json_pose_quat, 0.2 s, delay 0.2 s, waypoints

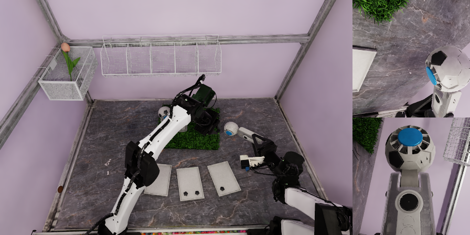R 341 -272 166, 94 34 -8, 0 23 97, 47. L 375 -109 196, 8 -60 -80, 66 -57 50, 18. Camera -120 67 878, 64 -1 -77, -2 -100 -1
{"right": {"position": [0.341, -0.272, 0.166], "rotation": [0.446, 0.353, 0.645, 0.511], "gripper": 0.047}, "left": {"position": [0.375, -0.109, 0.196], "rotation": [0.310, 0.883, 0.345, -0.075], "gripper": 0.018}}

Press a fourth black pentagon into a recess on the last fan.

{"right": {"position": [0.340, -0.272, 0.166], "rotation": [0.445, 0.354, 0.646, 0.509], "gripper": 0.001}, "left": {"position": [0.394, -0.135, 0.208], "rotation": [0.356, 0.831, 0.420, -0.074], "gripper": 0.012}}
